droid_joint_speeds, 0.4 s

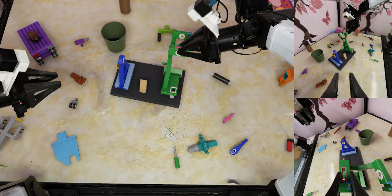R joints 11 106 81 -38 -62 -39, 372 -77 188, 4 91 -42, 93 -19 -32, 20. L joints 21 66 51 -55 72 68, 251 230 235, 45 -85 -29, -89 -46 -1, 22. Camera -2 12 712, 41 1 -91, 1 -100 -1

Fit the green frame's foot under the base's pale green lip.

[0.05, -0.17, -0.27, 0.33, 0.09, 0.02, 1.00, 0.00, 0.00, 0.00, 0.00, 0.00, 0.00, 0.76]
